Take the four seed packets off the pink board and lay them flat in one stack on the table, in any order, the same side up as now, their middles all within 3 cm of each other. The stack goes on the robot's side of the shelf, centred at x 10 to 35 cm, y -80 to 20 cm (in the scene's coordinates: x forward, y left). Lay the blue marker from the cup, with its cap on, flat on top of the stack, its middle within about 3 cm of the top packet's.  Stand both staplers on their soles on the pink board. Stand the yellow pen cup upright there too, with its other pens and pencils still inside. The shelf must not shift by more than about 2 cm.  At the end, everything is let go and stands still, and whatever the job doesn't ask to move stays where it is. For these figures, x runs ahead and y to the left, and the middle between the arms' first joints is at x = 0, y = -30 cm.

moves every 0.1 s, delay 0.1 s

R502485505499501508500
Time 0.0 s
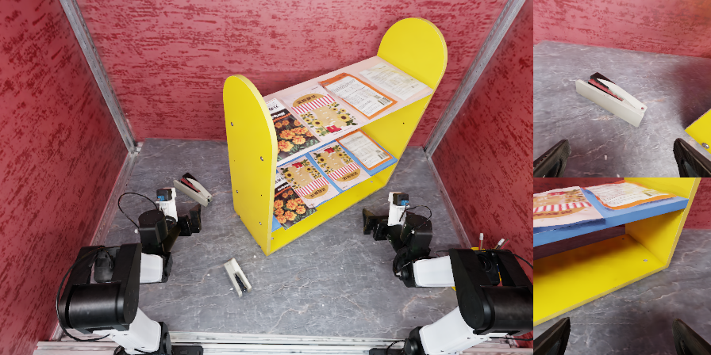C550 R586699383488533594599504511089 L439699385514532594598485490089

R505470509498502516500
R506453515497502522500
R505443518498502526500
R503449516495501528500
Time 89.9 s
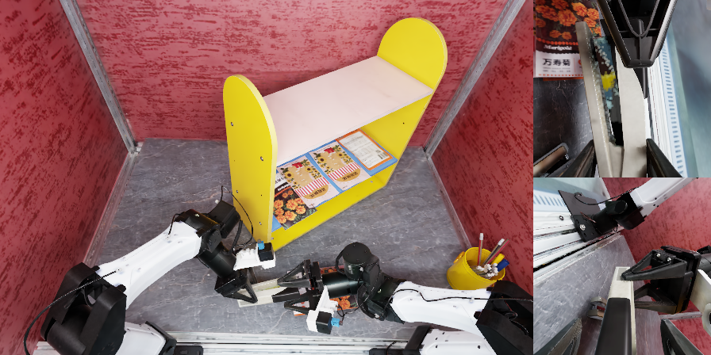C550 R509687316403524490474413542068 L494691316564569465495458409039

R496499504499503500500
R497500503499503500500
R497501503498503500500
R497501503
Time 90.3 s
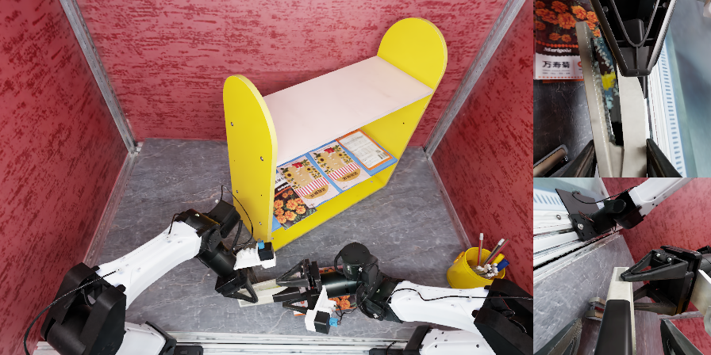C550 R509686316403523491475413541068 L494690316564568465495458409039

R498502502
R499502501
hold
hold
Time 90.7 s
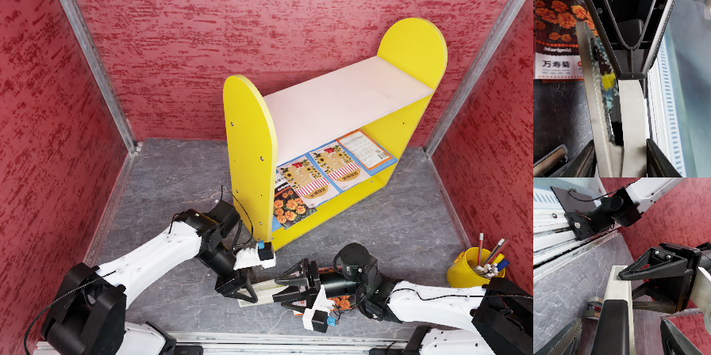C550 R508686317403523492476413543068 L494690316564568465495458409039

hold
hold
R501502499
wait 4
R502503494500499500482
R503505490500499500482
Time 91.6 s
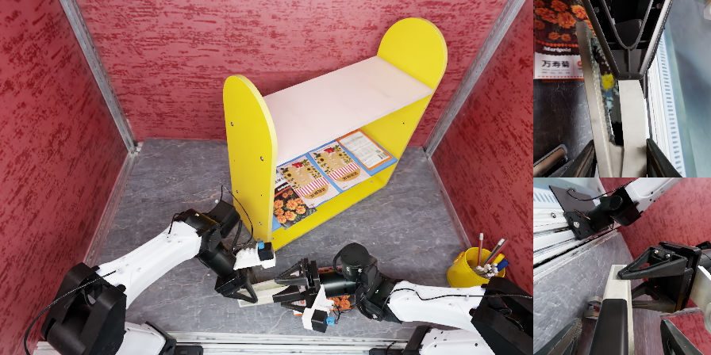C550 R508686317403523493476413543059 L494690316564568465495458409039

R503505490500499500460
R503502495500500500460
R502498500501501501464
R502500499500501499475
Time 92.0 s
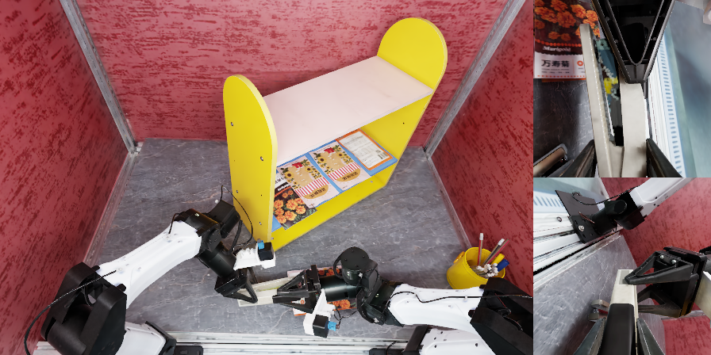C550 R508687314403523491475413543025 L494690316564568464495458410038

R502500499500501499475
R502500499500501499475
R502501499 L500501500501500500540
R502501500 L500502500501500500540
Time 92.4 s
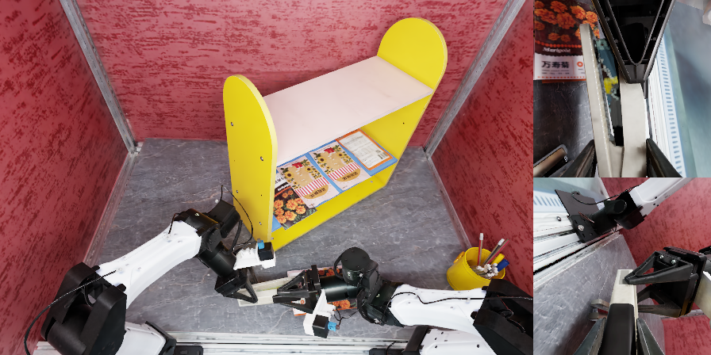C550 R508687314403524492475413543025 L494690316564568464494458409042

L500502500500499501537
R498493501502500503490 L499502499500499501505
R497487502504499505490 L499502499
R497487503504499505490 L499502498
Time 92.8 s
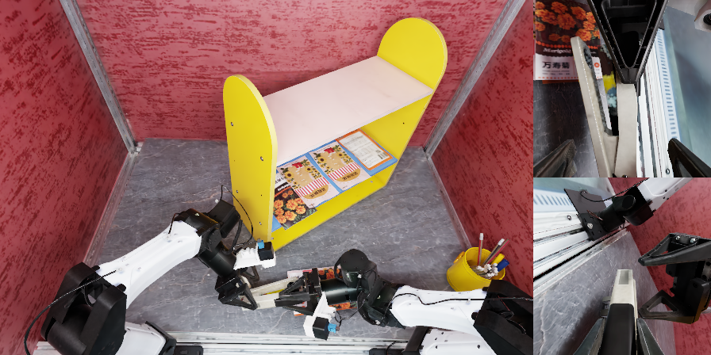C550 R510691314404528492472416546025 L494690316564568465495458409080

R497488502504499505490 L499502498
R497489502503499504490 L498502498
R504490503502499504490 L488492504
R511491504 L478483508
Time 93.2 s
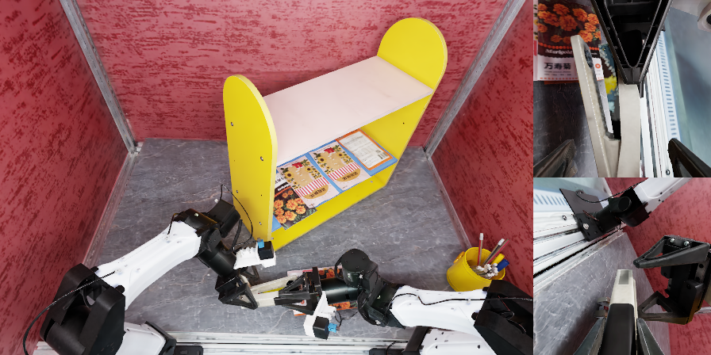C550 R509689314404525492474414544025 L494690316565568465495459409080

R516492504 L472473513
R519485504497501501490 L474474510500498502500
R521481502491502501490 L477482504499496504500
R518484500489502499490 L482492498497496505500
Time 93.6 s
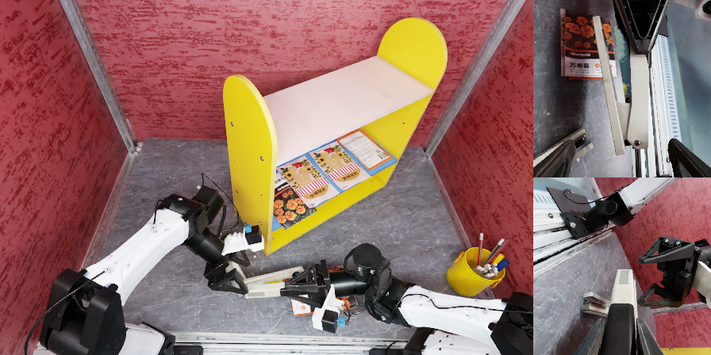C550 R514680317402518496482411542025 L487682322567568471500461408080

R516481502486502500490 L489496497498493504500
R513478504483503500490 L495499499500490504500
R513469508482505501490 L497502500500487504500
R509475506485503501490 L498506500499488504500
